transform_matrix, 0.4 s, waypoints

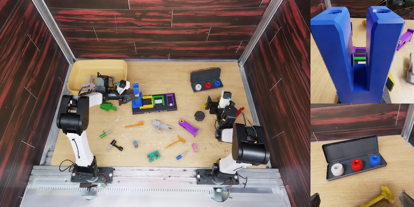R 385 -337 111, 97 -2 -23, -4 -100 -8, 95. L 401 114 113, 13 -97 -23, -99 -13 1, 34. Camera -137 -15 981, 49 2 -87, 2 -100 -1
right matrix: 0.232 -0.043 0.972 0.385 -0.084 -0.996 -0.024 -0.337 0.969 -0.076 -0.235 0.111; gripper: 0.095
left matrix: 0.038 -0.991 0.127 0.401 -0.226 -0.133 -0.965 0.114 0.973 0.008 -0.229 0.113; gripper: 0.034

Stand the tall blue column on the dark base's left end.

right matrix: 0.232 -0.043 0.972 0.385 -0.084 -0.996 -0.024 -0.337 0.969 -0.076 -0.234 0.112
left matrix: 0.026 -0.993 0.111 0.402 -0.208 -0.114 -0.972 0.102 0.978 0.002 -0.209 0.113; gripper: 0.000
